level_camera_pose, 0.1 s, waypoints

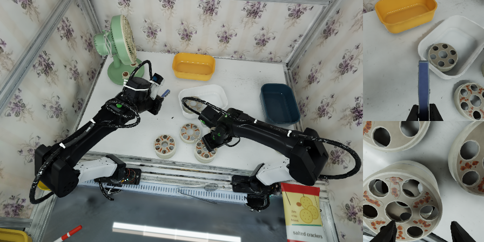R 142 810 335, -7 100 7, 88 3 48, 57. L -89 684 490, 45 63 64, 82 0 -58, 10. Camera 894, 0 87 49, 100 0 0
R536702334493600507588503548057 L478671373545563564582500442010

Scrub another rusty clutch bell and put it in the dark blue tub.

R535703334493599507588503547057 L478671373545563563581500442000
